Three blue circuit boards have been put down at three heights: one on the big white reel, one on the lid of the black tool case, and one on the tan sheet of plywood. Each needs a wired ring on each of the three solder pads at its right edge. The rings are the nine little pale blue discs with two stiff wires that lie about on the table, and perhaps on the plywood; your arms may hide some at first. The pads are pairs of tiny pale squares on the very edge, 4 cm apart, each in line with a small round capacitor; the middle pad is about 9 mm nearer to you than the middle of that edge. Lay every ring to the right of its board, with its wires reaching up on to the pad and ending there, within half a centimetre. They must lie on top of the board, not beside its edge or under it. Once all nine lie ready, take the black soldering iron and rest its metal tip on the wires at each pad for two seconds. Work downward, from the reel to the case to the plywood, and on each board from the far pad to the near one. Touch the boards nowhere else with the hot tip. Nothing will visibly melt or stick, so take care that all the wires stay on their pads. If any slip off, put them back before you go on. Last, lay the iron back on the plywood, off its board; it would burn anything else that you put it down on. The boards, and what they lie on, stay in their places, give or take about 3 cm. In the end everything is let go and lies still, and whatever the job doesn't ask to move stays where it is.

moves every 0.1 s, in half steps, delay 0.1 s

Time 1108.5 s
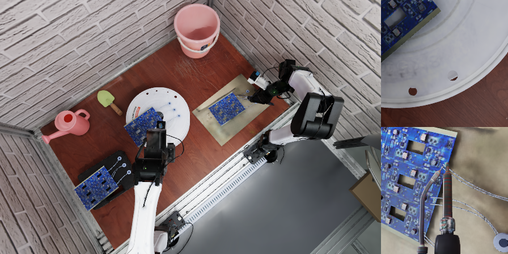C577 R575711334452588497556533576030 L472687272504595531600497496040

hold
R498502498
R498502498
R496502498
R498502498
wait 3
R498506498498500498490
R498510496496500500490
R500512494494500500490
R502514494492502501490
R502512494494502500490
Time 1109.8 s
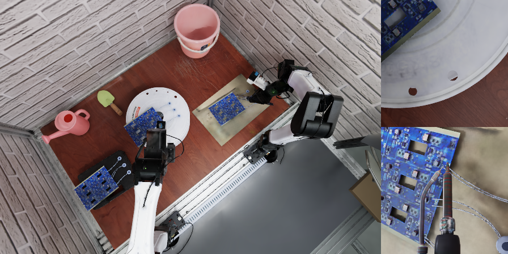C577 R575712334452588496555534576030 L472687272504595531600497496040

R502510494494502500490
R502508496
R502510494
R502508496
R502508496496502500490
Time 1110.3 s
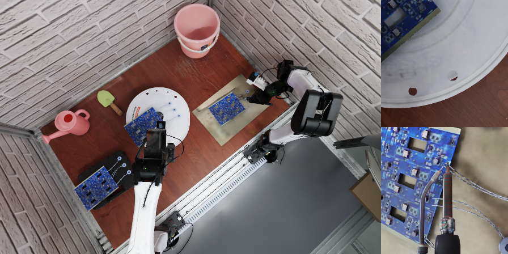C577 R575713334452587494555535575030 L472687272504595531600497496040

R502506496
R502506496
R502504496
R502504496
R500504496
R500504496
R500504496
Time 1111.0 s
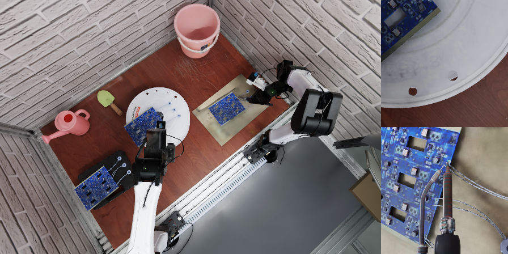C577 R575714334452587493555536575030 L472687272504595531600497496040

hold
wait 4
R502502496496500498490
R500502496
R502502498
R502502498
